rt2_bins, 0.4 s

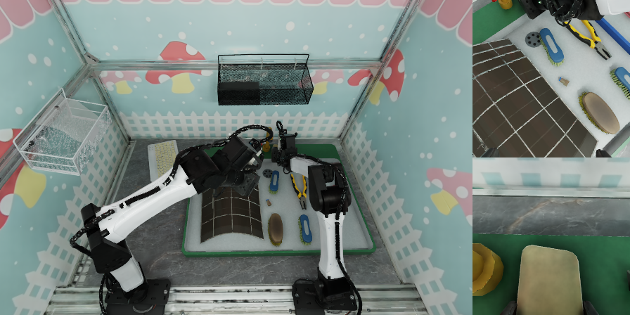R 598 -210 55, 76 5 -64, 6 -100 0, 45. L 274 -37 299, 50 -40 -77, -63 -78 0, 64. Camera -126 -7 878, 64 0 -77, 2 -100 2

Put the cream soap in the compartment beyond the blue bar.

0 107 120 145 126 129 128 155 128 128 128 128 128 128 78
